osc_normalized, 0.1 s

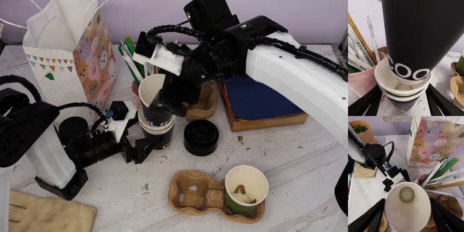R 339 9 234, 20 68 -70, 98 -18 10, 88. L 350 39 88, 52 -85 -7, -85 -53 2, 77. Camera -104 -30 722, 61 2 -79, 2 -100 -1

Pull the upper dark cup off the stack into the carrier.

[-0.086, -0.047, 0.039, 0.000, 0.000, 0.000, -0.85, 0.001, 0.002, -0.001, 0.000, 0.000, 0.000, -0.60]
